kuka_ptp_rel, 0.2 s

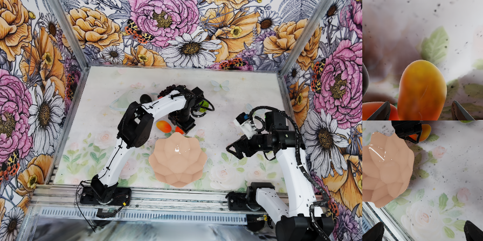R joints 0 52 51 -68 -32 -28, 182 -211 195, 30 54 -79, 62 -74 -27, 91. L joints -42 135 114 -72 0 -1, 326 6 41, -5 4 -100, -66 -75 0, 70. Camera -193 10 982, 51 0 -86, 4 -100 2

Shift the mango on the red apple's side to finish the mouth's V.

R: GRIP(91.7)
L: PTP_REL {A1 0.10, A2 0.38, A3 -1.70, A4 2.30, A5 0.10, A6 -0.21}
L: GRIP(69.7)
